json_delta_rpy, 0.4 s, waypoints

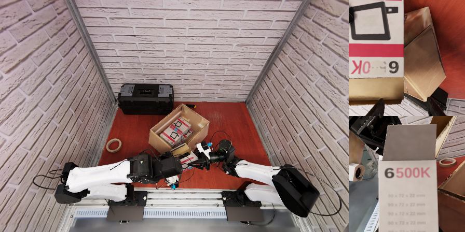R 143 -19 195, -12 99 -7, 96 10 -25, 37. L 140 95 240, 65 -24 -72, -26 82 -50, 51. Camera -128 71 893, 63 -1 -78, 0 -100 2

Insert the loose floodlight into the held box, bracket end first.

{"right": {"rotation": {"roll": 0.0, "pitch": 0.2, "yaw": 0.0}, "grip": 0.37}, "left": {"position": {"x": -1.0, "y": -18.4, "z": -11.0}, "rotation": {"roll": -0.8, "pitch": -0.4, "yaw": -1.0}, "grip": 0.53}}
